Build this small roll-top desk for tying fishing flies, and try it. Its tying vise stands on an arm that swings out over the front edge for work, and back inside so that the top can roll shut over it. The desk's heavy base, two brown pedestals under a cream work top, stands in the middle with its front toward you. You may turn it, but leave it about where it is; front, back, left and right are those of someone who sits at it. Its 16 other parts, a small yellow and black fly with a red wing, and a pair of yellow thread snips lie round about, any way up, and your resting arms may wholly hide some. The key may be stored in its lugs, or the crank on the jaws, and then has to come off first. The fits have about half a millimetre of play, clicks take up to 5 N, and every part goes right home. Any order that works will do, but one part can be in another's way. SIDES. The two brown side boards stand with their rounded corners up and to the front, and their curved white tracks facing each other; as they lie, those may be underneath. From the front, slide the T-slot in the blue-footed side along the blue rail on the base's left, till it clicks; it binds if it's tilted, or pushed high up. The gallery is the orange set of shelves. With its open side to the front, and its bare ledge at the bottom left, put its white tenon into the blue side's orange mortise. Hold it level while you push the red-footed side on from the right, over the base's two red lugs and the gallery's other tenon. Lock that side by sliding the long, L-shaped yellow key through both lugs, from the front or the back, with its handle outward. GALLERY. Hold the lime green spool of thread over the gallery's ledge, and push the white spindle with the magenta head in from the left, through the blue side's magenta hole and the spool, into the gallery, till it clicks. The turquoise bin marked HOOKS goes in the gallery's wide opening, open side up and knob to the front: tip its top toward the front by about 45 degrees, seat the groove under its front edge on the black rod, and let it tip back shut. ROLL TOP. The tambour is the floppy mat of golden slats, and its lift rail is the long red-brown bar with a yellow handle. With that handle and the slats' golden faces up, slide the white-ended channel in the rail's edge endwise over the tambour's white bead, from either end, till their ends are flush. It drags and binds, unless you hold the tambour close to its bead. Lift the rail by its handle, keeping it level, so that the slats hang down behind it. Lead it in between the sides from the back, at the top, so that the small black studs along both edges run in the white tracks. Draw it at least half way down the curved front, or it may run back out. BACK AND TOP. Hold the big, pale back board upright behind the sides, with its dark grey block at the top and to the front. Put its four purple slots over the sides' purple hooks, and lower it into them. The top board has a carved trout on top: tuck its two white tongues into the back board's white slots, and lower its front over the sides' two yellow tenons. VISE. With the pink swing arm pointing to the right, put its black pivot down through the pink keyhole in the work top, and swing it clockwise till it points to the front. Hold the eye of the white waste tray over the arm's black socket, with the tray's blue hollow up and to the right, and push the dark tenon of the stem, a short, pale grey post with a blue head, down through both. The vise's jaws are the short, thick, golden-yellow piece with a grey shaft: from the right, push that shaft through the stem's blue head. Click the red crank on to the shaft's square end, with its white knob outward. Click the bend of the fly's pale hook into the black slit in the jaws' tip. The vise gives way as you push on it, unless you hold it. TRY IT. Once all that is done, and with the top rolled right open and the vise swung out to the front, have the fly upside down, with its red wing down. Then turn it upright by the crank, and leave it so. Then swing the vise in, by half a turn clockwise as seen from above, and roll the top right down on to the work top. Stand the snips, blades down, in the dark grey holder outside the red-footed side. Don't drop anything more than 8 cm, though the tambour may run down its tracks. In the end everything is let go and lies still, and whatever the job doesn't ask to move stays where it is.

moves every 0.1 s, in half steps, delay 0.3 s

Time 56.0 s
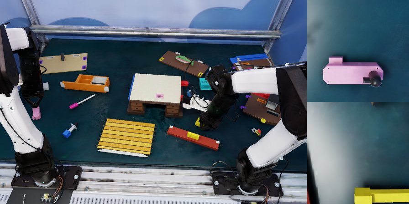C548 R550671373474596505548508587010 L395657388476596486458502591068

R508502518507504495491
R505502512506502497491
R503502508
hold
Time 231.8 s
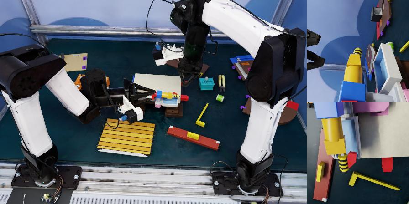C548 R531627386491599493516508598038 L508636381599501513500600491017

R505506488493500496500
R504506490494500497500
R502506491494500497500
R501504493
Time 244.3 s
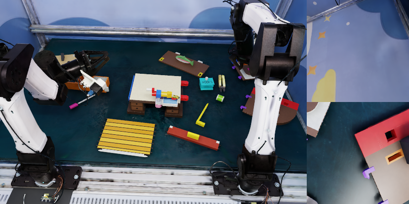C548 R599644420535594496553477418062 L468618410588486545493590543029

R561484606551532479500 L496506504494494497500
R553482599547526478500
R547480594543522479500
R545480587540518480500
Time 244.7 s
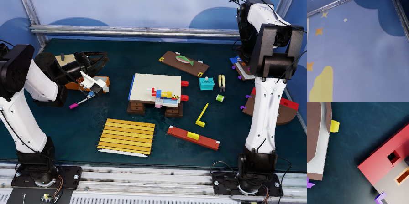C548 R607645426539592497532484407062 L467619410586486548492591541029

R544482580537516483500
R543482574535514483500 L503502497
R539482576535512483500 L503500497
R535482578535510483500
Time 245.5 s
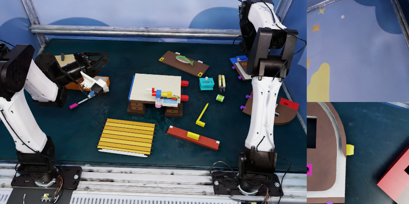C548 R611646434542591499520490403062 L466620411585486550492592539029

R532482564532504483500 L503496497
R530482565533504484500 L503496497
R530482565533504484500 L501496499
R529484564532504486500 L500496497
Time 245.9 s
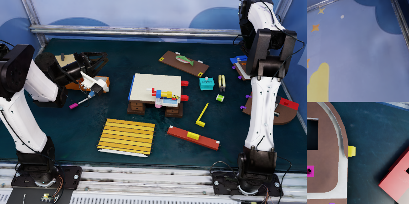C548 R611645434543590499519489402062 L466620411585487550492592538029

R523486561531504490500
R517490553526502492500
R508494545522500496500
R503496535518500498500
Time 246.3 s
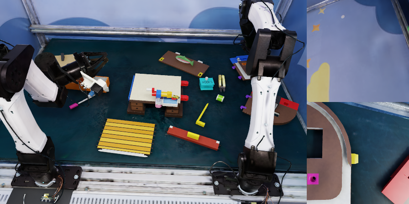C548 R613644436547588501518492402062 L466620411585486550492592539029

R500496527514500499500
R500498518508500500500
R499500510
R499500504
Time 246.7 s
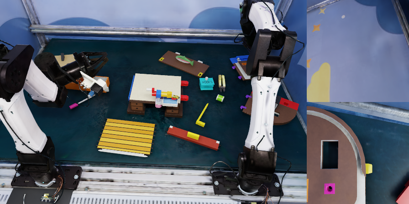C548 R615643441549587507517499401062 L466620411585486550492592539029

hold
hold
hold
R509522502
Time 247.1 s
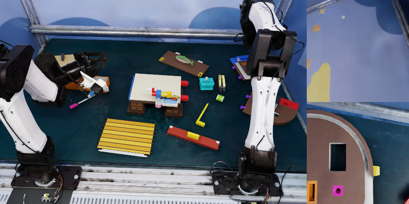C548 R615643442549586510517502401062 L466620410585486550492592539029

R520542505
R529562504
R537568504
R539564508
R535562512
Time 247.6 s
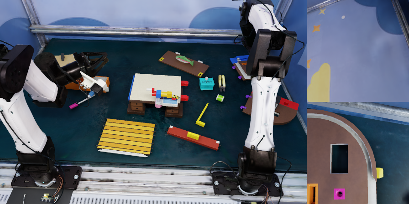C548 R616647443549586510516502401062 L466620410585486550492592539029

R523550510
R519548509
R516542506
R511536502
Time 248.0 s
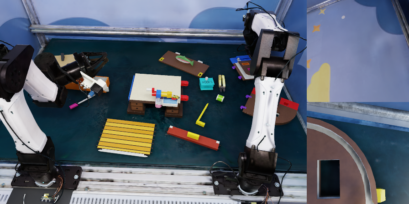C548 R623656443550586509514502401062 L466620410585486550492592539029

R511536499497496503500
R510534498496496504500
R508534497496496504500
R506528497496496504500
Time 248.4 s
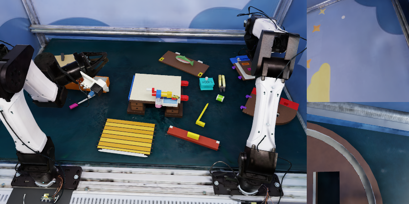C548 R625660444551586510515502401062 L466620410585486550492592539029

R504528496496496504500
R504528496496496504500
R504532496496496504500
R505534494495496506500
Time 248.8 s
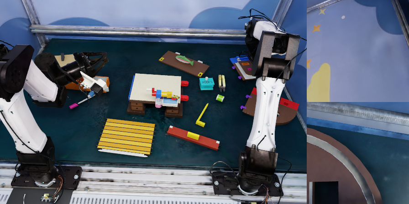C548 R627663445551586510515503401062 L466620410585486550492592539029

R504530493493496505500
R500524492495496506500
R495518493496496504500
R494514495496496504500
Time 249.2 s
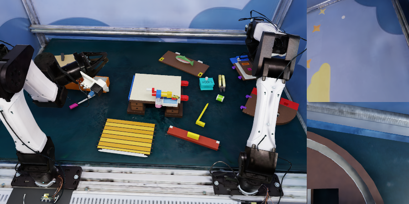C548 R628665445551585510515503401062 L466620410585486550492592539029

R495514493496496504500
R495512493496496504500
R494512495496496504500
R497506497
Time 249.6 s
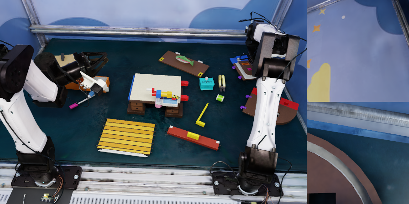C548 R629666445551586510515502401062 L466620410585486550492592539029

hold
hold
R499500499499500501460
R499500499500500500460
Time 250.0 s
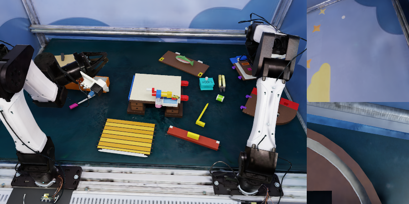C548 R628668444550586509516501401062 L466620410585486550492592539029

R499500499500500500460
R500498500500500500460
R499500499500500500460
R499498499500500500460
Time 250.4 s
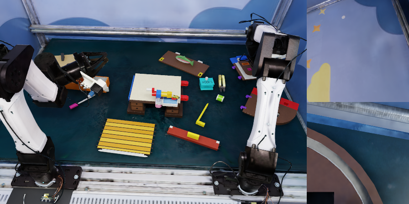C548 R628668445549587509517501401041 L466620410585486550492592539029

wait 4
R499476499 L503500503501502501527
R499452499 L504500504501502501527
R476434505505498507490 L506500505500500500515
R454418518511496512490 L507498507
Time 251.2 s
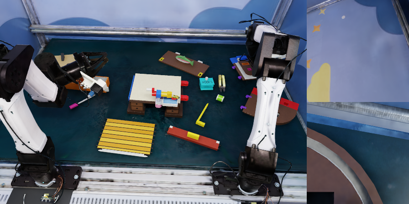C548 R628668445549587509517501401041 L466620410586486550492592539041

R459424525515496511490 L507498507
R441432533520496513490 L506498508
R423440538525496517490 L503498511
R406438542528496523490 L503498511
